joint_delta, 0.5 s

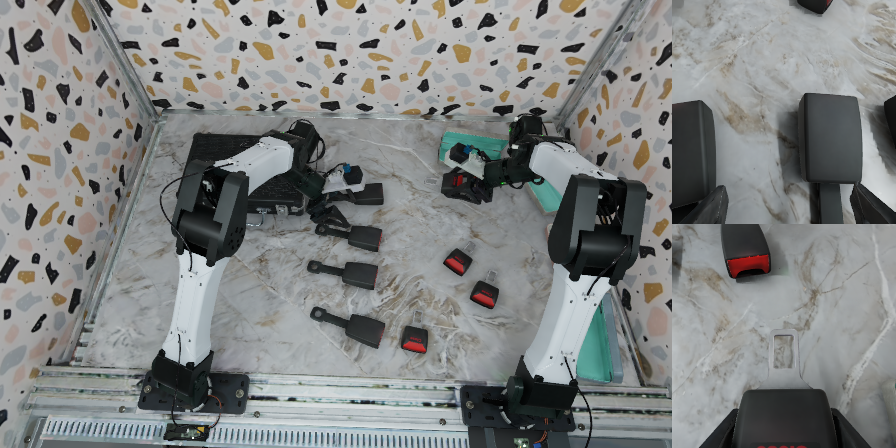R joints -4 128 96 -45 -45 -78, 474 -218 64, 21 69 -69, 97 -21 9, 51. L joints -20 136 105 -54 51 75, 395 25 51, -20 -75 -63, -98 17 11, 74. Camera -94 32 823, 51 2 -86, 5 -100 0

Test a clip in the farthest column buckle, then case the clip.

R452455499612610489459 L473389348578466511502
